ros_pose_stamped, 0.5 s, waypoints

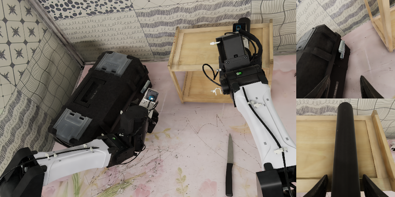R 524 -182 229, 77 -3 -64, -3 -100 1, 60. L 429 133 138, 90 18 -40, -9 -82 -56, 51. Camera 0 -205 866, 50 36 -79, 19 -93 -30
right_pose: {position: {x: 0.5242, y: -0.1823, z: 0.2291}, orientation: {x: 0.906, y: -0.011, z: 0.424, w: 0.010}}
right_gripper: {position: 0.0601}
left_pose: {position: {x: 0.4293, y: 0.1328, z: 0.1377}, orientation: {x: -0.814, y: 0.192, z: -0.499, w: 0.227}}
left_gripper: {position: 0.0509}

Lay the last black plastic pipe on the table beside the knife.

right_gripper: {position: 0.0597}
left_pose: {position: {x: 0.4584, y: 0.1158, z: 0.0981}, orientation: {x: -0.867, y: 0.090, z: -0.487, w: 0.050}}
left_gripper: {position: 0.0504}
